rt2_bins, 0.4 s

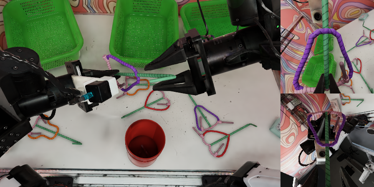R 172 -25 388, -12 91 -40, -56 -39 -73, 37. L 223 61 310, 48 -84 -24, -70 -21 -68, 7. Camera -16 15 690, 45 -3 -89, -1 -100 3

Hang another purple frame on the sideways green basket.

0 128 130 127 128 128 128 149 128 128 128 128 128 128 245
